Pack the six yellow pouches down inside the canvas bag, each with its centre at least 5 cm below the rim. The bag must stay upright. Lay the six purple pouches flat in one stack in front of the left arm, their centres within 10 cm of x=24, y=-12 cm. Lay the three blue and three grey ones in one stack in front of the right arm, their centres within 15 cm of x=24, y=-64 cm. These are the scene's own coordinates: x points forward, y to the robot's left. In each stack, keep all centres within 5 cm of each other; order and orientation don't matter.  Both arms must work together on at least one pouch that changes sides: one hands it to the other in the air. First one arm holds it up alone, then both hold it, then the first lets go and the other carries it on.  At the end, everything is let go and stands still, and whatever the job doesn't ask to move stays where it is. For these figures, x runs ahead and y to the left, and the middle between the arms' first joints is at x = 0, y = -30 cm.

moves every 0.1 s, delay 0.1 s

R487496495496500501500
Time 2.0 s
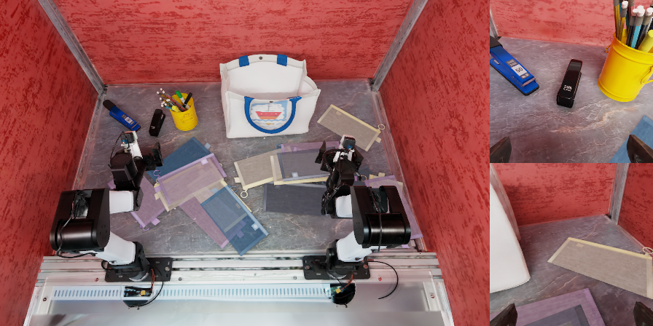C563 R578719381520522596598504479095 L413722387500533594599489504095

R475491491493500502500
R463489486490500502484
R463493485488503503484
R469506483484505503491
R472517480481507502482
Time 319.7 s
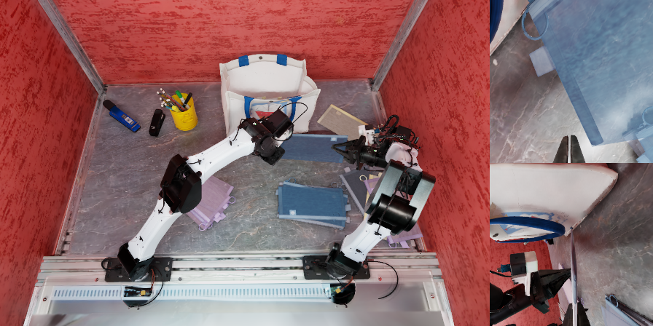C563 R571712373423539550533592479002 L521730375522595522571500429009

R497500450500497500498 L455477495495499505522
R493506445499495501498 L451477494495500505514
R490507457498495502498 L465484493496501504500
R490507458498495502498 L467493493495502505527
R490507455499495501498 L464501491494502506527
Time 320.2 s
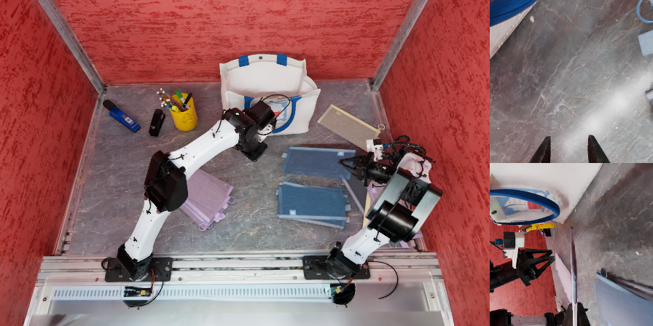C563 R573712359422539549535592481002 L506722375516597517573500431043

R491509448498495502498 L456504489493502507514
R491506458498496502498 L464499493495501505500
R489504462498495502498 L465498495496501504526
R488504464499494502498 L466501494496502504526
R489505460498495502498 L459507490494502506514
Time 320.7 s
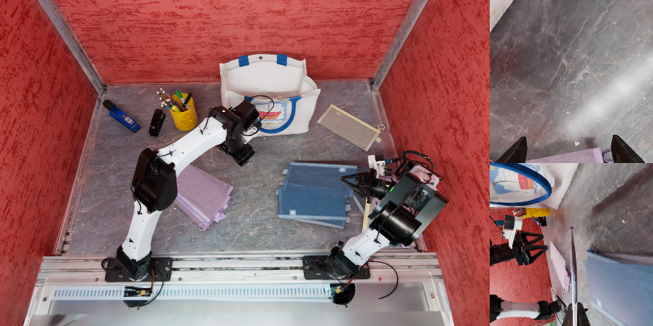C563 R574715344422540548536592482002 L489726371507599508573500431082

R489503468498496503498 L468505494496501504500
R488501474497496503498 L470510496496501504500
R488499478498496503498 L471515495496502504500
R489500478497497504498 L467521494495502505500
R489499481497497504498 L475515498497501504500
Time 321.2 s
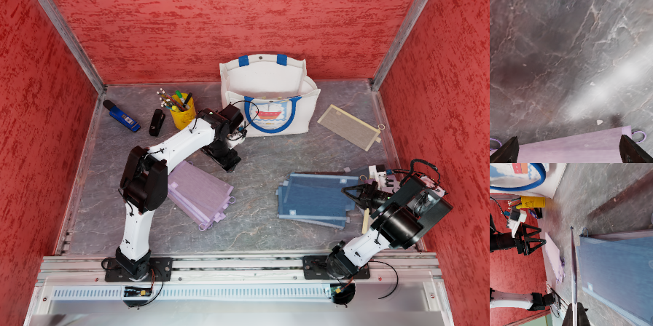C563 R574717337422541547538591484002 L477732369501600500573500432083

R489505486496497505498 L487505501
R489510490496498505498 L498497504
R489513491496499506498 L500496503
R491514493496499505498 L499496501
R496521493496499504514 L499496501
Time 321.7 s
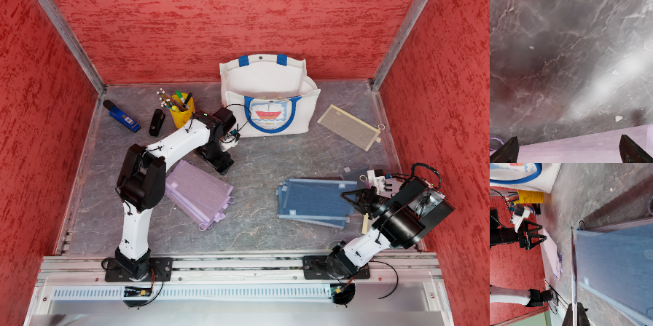C563 R573720335420541545538591484003 L473734369500600499573499432083

R499525492496499503514 L499496501
R499528491496499503511 L499498500
R498524491497499502500
R497520492497499501508
R497517492497499501508
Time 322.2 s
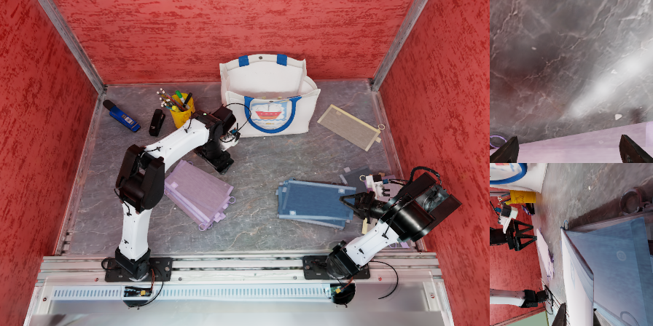C563 R575728334421542545538591483018 L473733369500600500573500431083

R496515492497499502500
R495513492496499503500
R493510492496499504500
R491509493496499504500
R490510493496499504500
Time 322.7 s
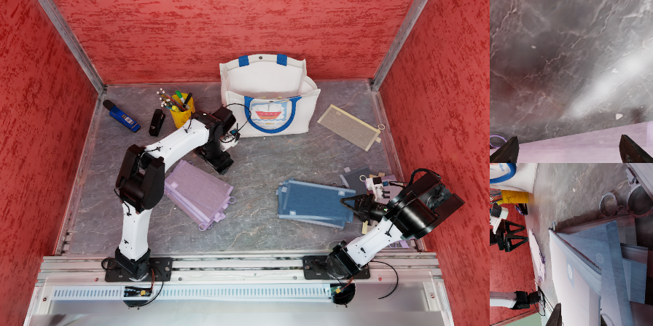C563 R576732334422544544541590483022 L473733369500600500573500431083

R489510493496499505500
R489507493496499505500
R489505493496499505500
R489502493496499505500
R489502493496499505500
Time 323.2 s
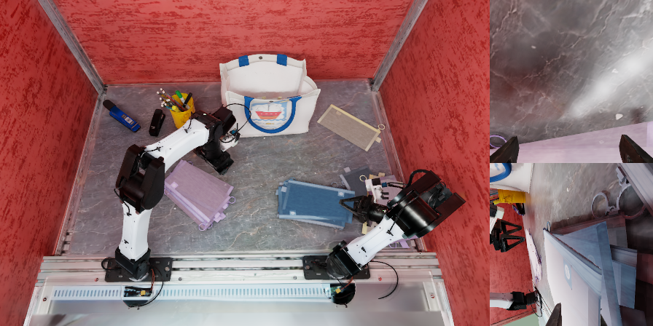C563 R576734334422544544542589484022 L473733369500600500573500431083

R489501493496499506500
R489501493496499506500
R490501494496499505500
R493499496497499504500
R496498498498500502500
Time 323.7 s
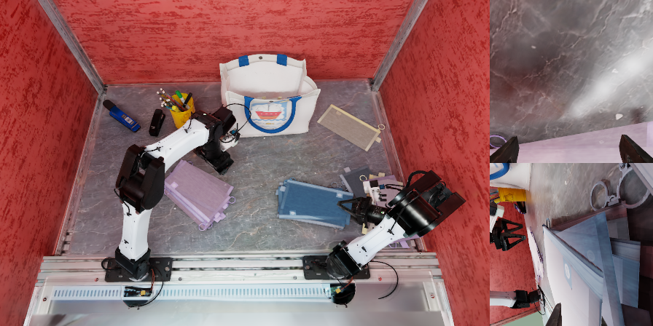C563 R574735332421543543539590482022 L473733369500600500573500431083

R497498499
R498498499
R499498500
R499499500
hold
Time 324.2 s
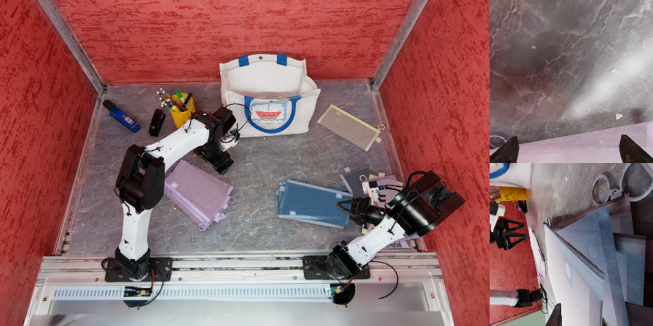C563 R574734332420542543538591481022 L473733369500600500573500431083

hold
R501499500496500493509 L500510501
R502498500493500486509 L501521501
R517498493491500480508 L501526501
R533500488491502478500 L501526502
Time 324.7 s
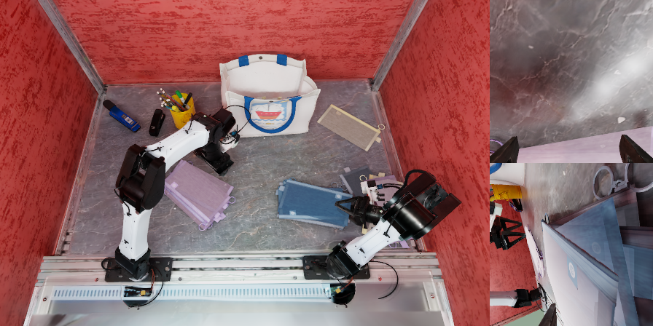C563 R573732331423551539546586477032 L473737369500600500573500431083

R532504488492502484500 L502520503
R534497486494502490500 L502518503
R534488483497500494500 L502517502
R528487487499500496500 L501516501
R520487505501499493500 L499516499
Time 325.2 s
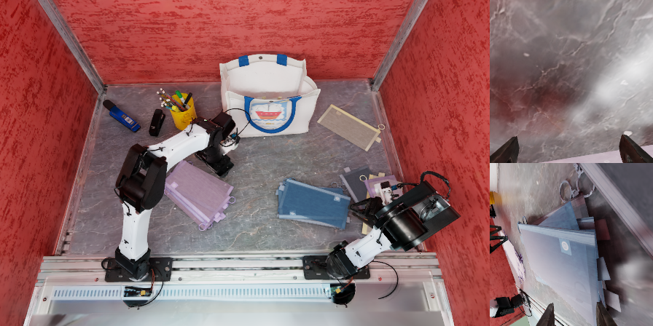C563 R587730326434564538555577468033 L474739370501600502573501431083

R510488522501499492500 L498515498497500501500
R509490524502500492500 L497514497497500502500
R515490533503504488507 L496513496497500502500
R519491541505507486507 L495512495
R522491551506509484500 L494511493
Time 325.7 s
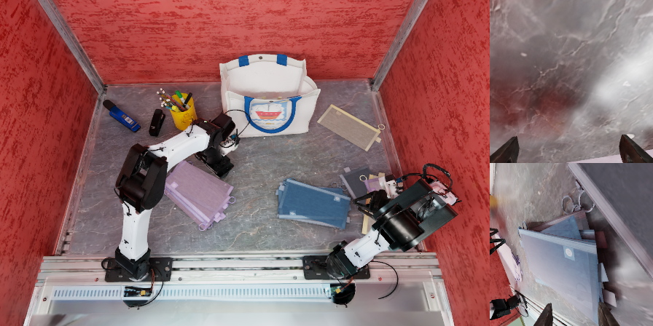C563 R587728332437570534561572467040 L473741369501600501573500431083

R521491545507508486500 L495508494
R523492547508510486507 L496505495
R524492551508510485507 L495502496
R524491558509509483500 L494500495
R524490550509508484500 L495498497
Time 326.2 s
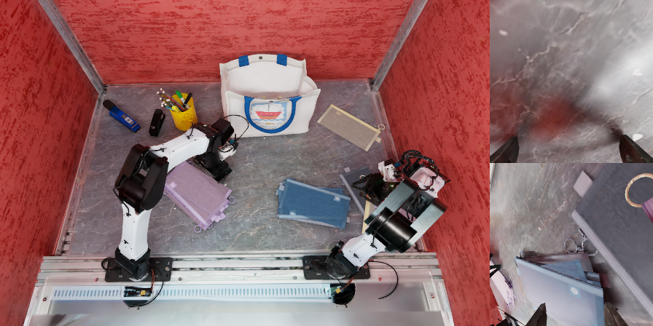C563 R589728347448577537568564463046 L471744366499600499572500431083

R526491550509509483508 L495498497
R527492553509509482508 L494499497
R527491560509509480500 L492500495
R526490553510508483500 L493500497
R527492554509509483508 L493500497
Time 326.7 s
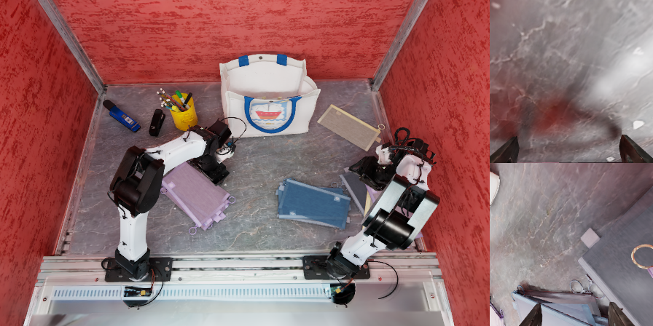C563 R591727361462583541574554460054 L469743363499600499572500431083

R527495555509509483508 L494500497
R526495562509508482500 L492500495
R524492554510507484500 L494500497
R526491556510508483507 L496500499
R526491558510509483507 L498500501
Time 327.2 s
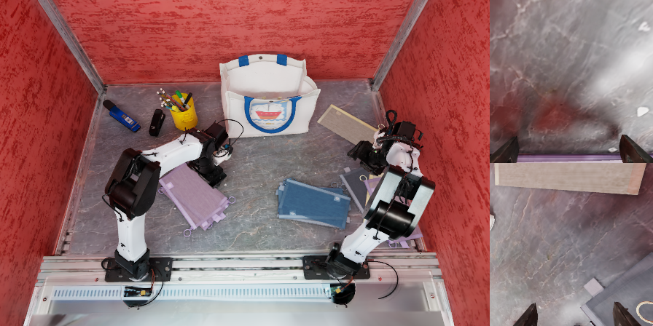C563 R594729374476587543579543456064 L467743361499600500572500431083

R525491565511509481500 L498501501
R523490555511508484500 L498500501
R523490555511508484508 L498500501
R524489558512509483508 L498500501
R524489567512508481500
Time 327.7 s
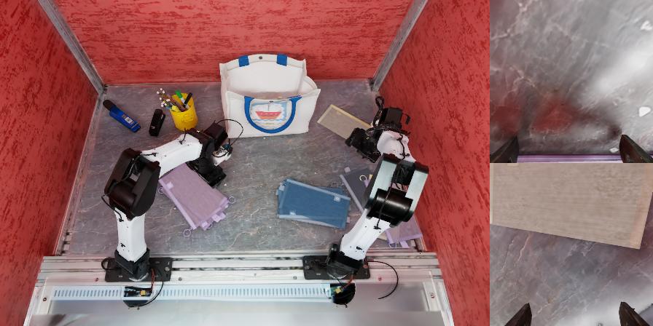C563 R597732388492590544581531451075 L466743362499600500572500431083

R520489557512507484500
R521488557512508484508 L503499502
R522488557512509484508 L505497503
R523489565513509482500 L508496505500501500500
R519488556512507485500 L509496506
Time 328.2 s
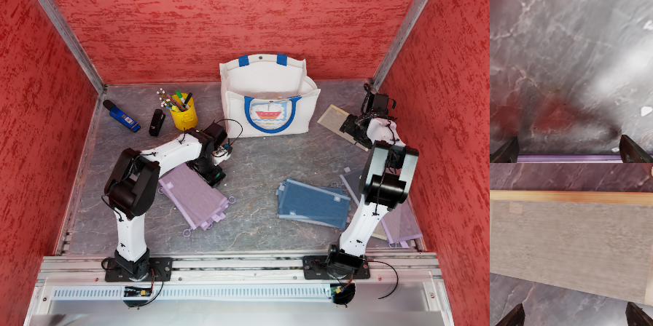C563 R600735406509589545583518448083 L467742363500600501572500431083

R518489554512507485500 L508490506
R520489556512508484500 L506486503
R519489561512509483500 L506482503
R516490553512508485500 L505484501
R515491546511507486500 L504486499497501501500
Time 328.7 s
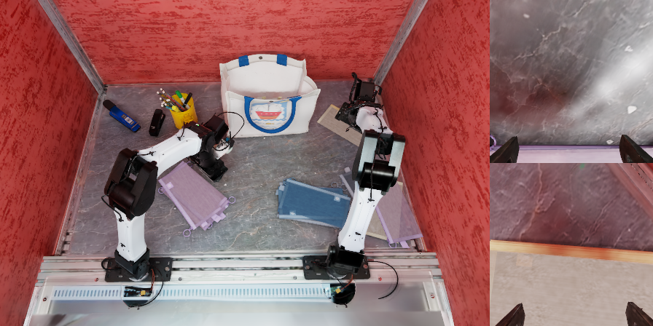C563 R601737420522586547583509444083 L469736366502600503572501431083

R516489540511507488500 L502488496497501502500
R517487541511507488500 L502488497497501502500
R515488536511506490500 L503488498
R512490531509505491500 L503489498
R511491527509505492500 L503491498
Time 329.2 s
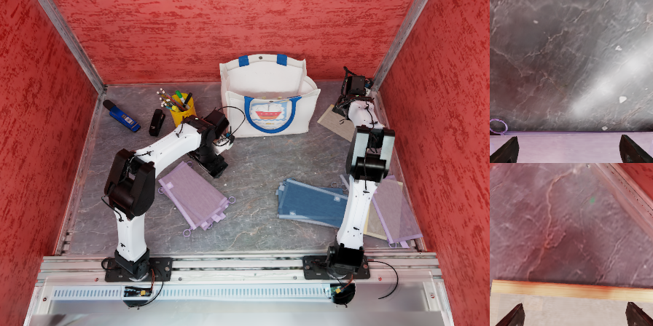C563 R604739429532582547581502442083 L469731366501600502572500431083

R511490526509505493500 L503493498
R510489525509504493500 L504493499
R509489525509504493500 L504493499
R509489525509504493500 L504493499
R508490523509504494500 L504494499
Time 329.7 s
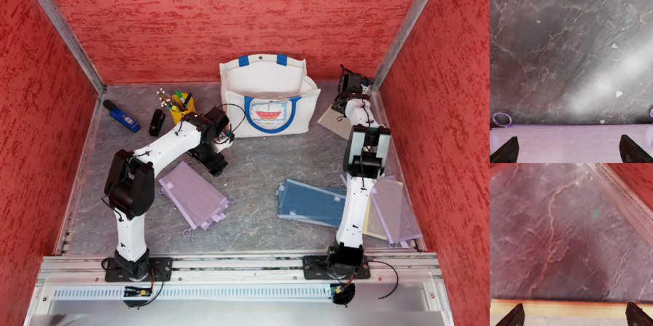C563 R604739433537580547580498440083 L469729366500600501572500431083

R508490519508503495500 L504496499
R508489516508503496500 L504498499
R509488516508503497500 L504499499
R509487517509503497500 L504499499
R508488517509503497500 L504499499
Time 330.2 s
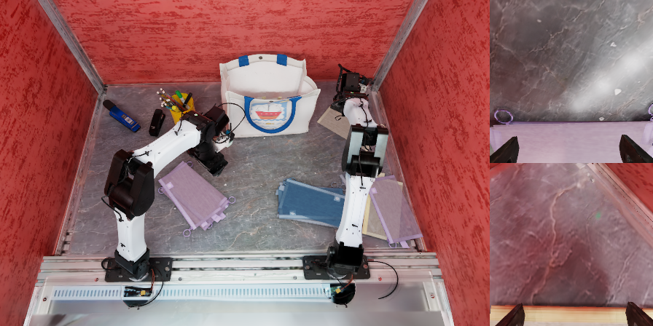C563 R605739434538580547579497439083 L469728366500600500572500431083

R508490515508502497500 L504499500
R506492512507502497500 L502501500
R504492510506501498500 L501503500
R503493507505501499500 L500505499
R502496504 L500505499
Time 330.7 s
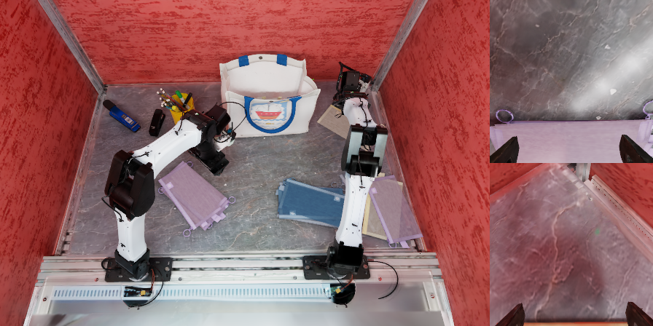C563 R606737437542575551578499438083 L470726366501600501572500430083

R501498502 L500504500
L500503500
L500502500
R499501498
R499501498
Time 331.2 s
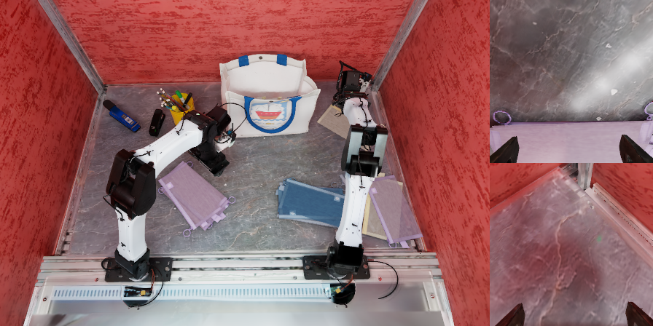C563 R606737438542574552578500437083 L470728365500600500572500430083

R499501498
R500501498
R500501498
R499501498
R499501498
R499508498
R499514498
R499517499
R500516501500499500500
R500514502
R500515502
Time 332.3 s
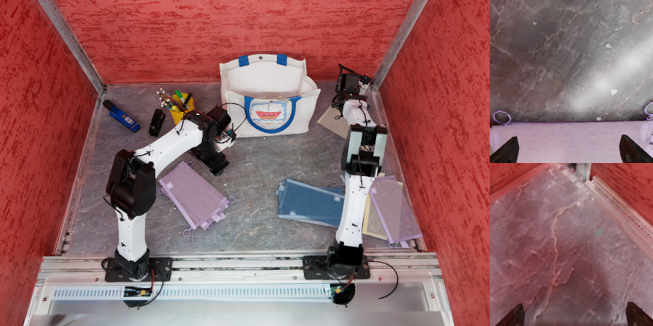C563 R606740437542575552578500437083 L470728365500600500572500430083

R499517502
R499516501
R499516500
R499516500
R499514501
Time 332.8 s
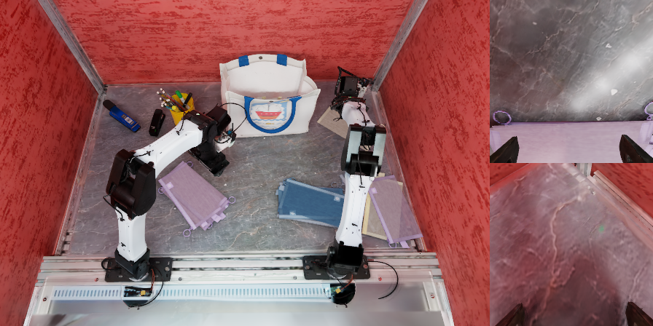C563 R606743437542575552578500437083 L470728365500600500572500430083

R499512501
R499510500
R499509500
R499508500
R499508500
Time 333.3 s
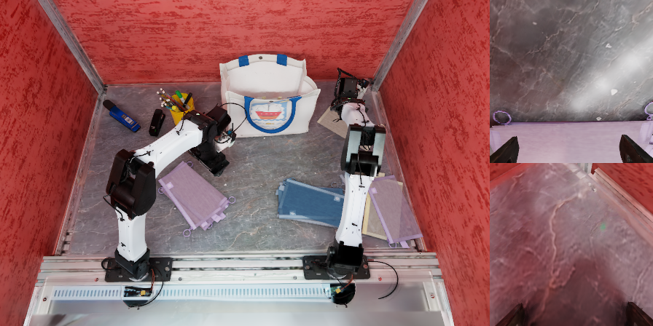C563 R606744438542574552578500437083 L470728365500600500572500430083

R499506500
R499505499
R499505498
R499505498
R499505498
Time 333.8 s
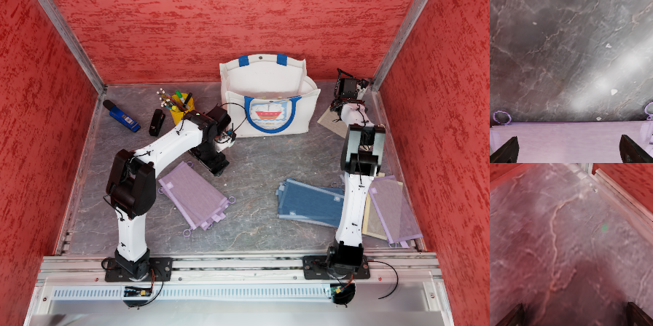C563 R607745438542574553578500438083 L470728365500600500572500430083

R499505498
R499505498
R499505498
R499504498
R499504498
R496503494
R492501489
R484499483498494501500
R476497476497487501500
R473497475496484502500
R473497479496482502500
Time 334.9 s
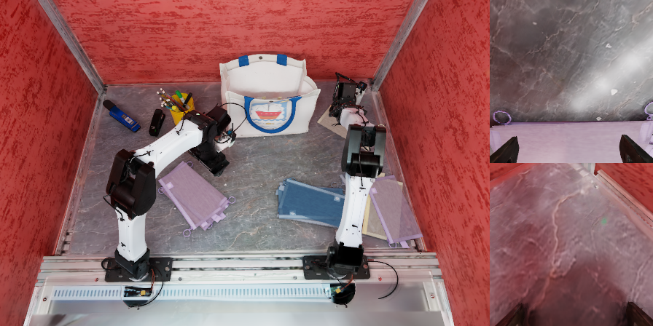C563 R604745433540572557582500443083 L470728365500600500572500430083

R474497483496482501500
R474498483496481501500
R476497481496481501500
R478498479496481501500
R479498478496481501500
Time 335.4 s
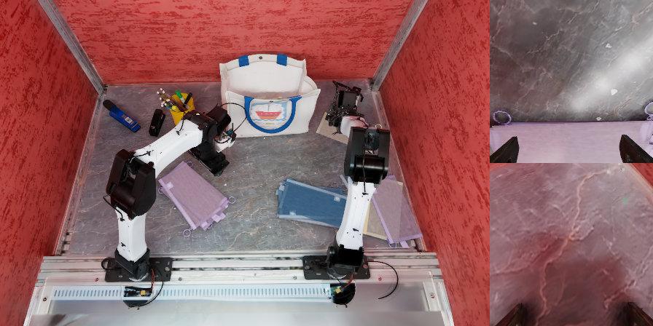C563 R597744428527572564592500461083 L470728365500600500572500430083

R480498478496481500500
R481498478496481500500
R482498477496481500500
R483498476496481500500
R485498475496482500500
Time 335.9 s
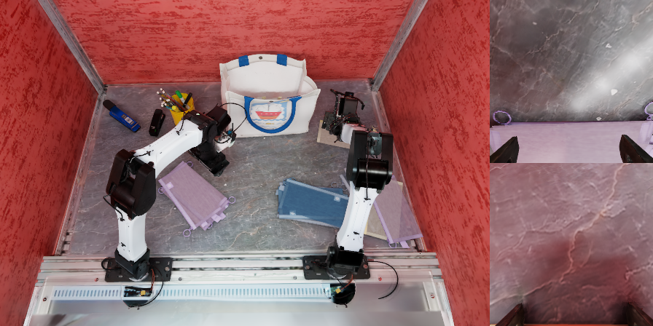C563 R591744423515572568598500479083 L470728365500600500572500430083

R486498474496482500500
R487498473496482500500
R488498472496482499500
R489498471496482499500
R490499471496482499500
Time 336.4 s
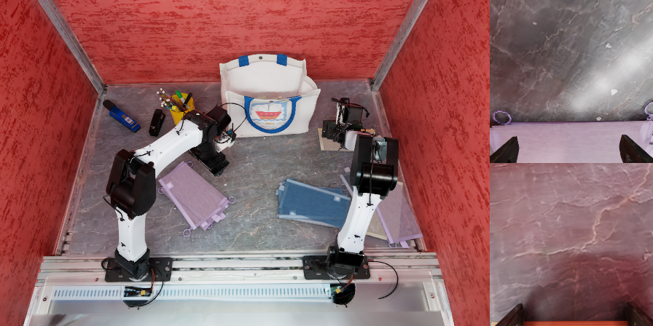C563 R587744415501572569600500499083 L470728365500600500572500430083

R492499471496483499500
R494499477496487499500
R495499477496488498500
R495499477496489498500
R496499476495490498500
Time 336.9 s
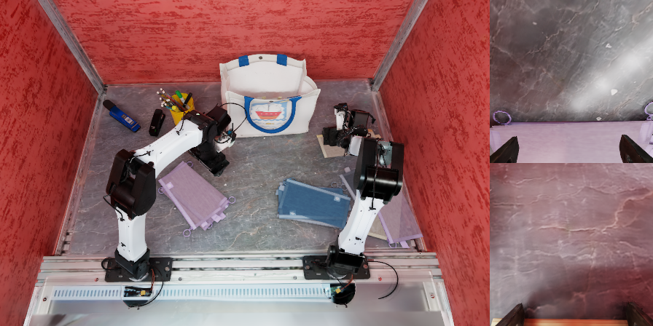C563 R584744410489572569599500515083 L470728365500600500572500430083

R497500479495492498500
R499501480495493498500
R499501479495493498500
R499502478495493498500
R500502478495493498500
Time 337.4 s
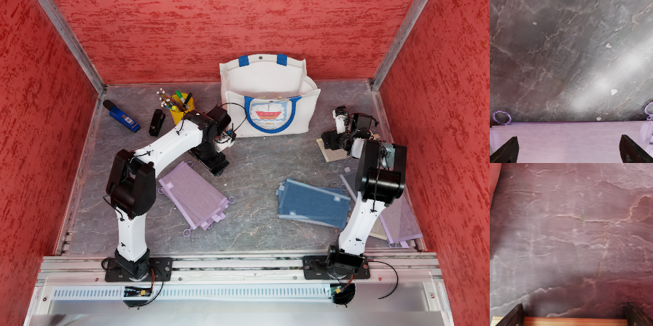C563 R583744407483572568597500524083 L470728365500600500572500430083

R501502481495495498500
R501502483495497498500
R502502485495498498500
R502502485495499498500
R502502485495500498500
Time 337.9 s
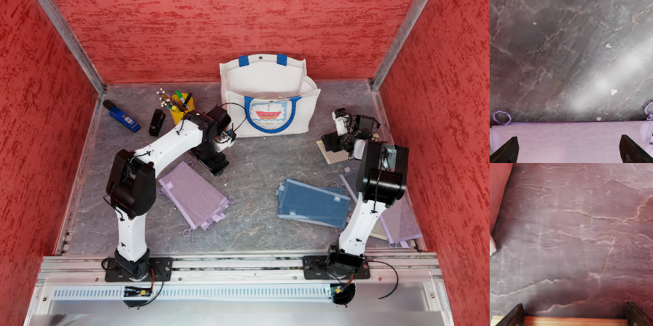C563 R583744406480571567596500528083 L470728365500600500572500430083

R502502485495500498500
R503502487495500498500
R503502491496501499500
R503502494497501499500
R503502495497501499500
